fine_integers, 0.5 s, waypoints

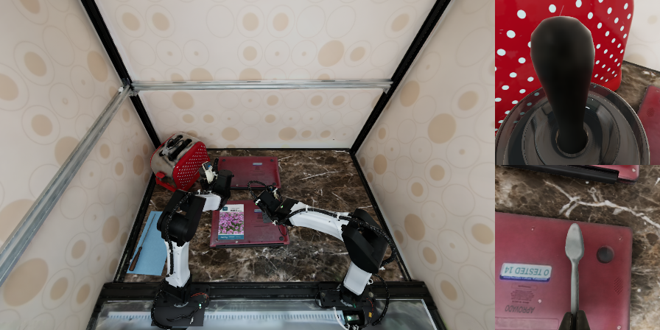R 310 -48 70, 52 -2 -85, 12 -99 9, 5. L 489 259 93, 78 53 -33, 56 -83 -3, 63. Camera -105 66 907, 63 0 -77, 0 -100 0
31030,-4810,6972,29654,2120,8281,520,48891,25913,9268,-22145,-6439,-15471,6348

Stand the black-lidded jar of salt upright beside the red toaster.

27444,-3415,7792,29630,-1622,9358,0,48353,28441,8290,-20497,-8430,-15055,5002
